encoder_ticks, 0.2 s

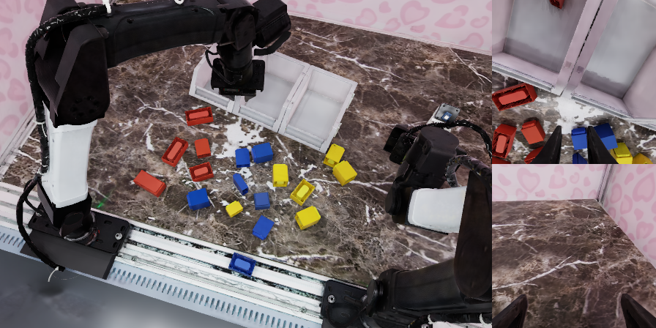R joints 1 89 18 47 18 1, 367 -350 84, 87 -30 -40, -28 -95 11, 91. L joints -37 118 101 -67 -5 -48, 346 60 107, 13 0 -99, 20 -98 2, 24. Camera -93 -75 714, 42 11 -90, 27 -96 1
2061,3058,2254,2584,2258,2056,91,1624,3392,3197,1289,1995,1498,24

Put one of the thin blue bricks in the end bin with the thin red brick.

2061,3058,2254,2584,2258,2056,91,1557,3327,3125,1279,1978,1311,24
